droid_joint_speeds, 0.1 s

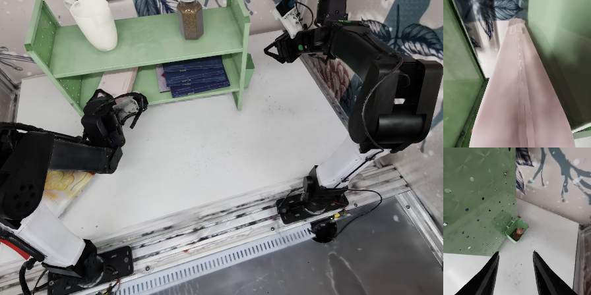R joints -16 88 70 -25 -38 -30, 427 -324 224, 71 43 -55, 51 -86 -1, 50. L joints -25 102 36 59 -33 87, 443 200 157, 98 14 -12, -12 0 -99, 28. Camera -126 7 714, 47 -15 -87, -29 -96 0

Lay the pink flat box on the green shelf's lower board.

[0.00, 0.00, 0.00, 0.00, 0.00, 0.00, 0.46, 0.00, -0.02, 0.02, -0.06, 0.01, -0.02, 0.83]
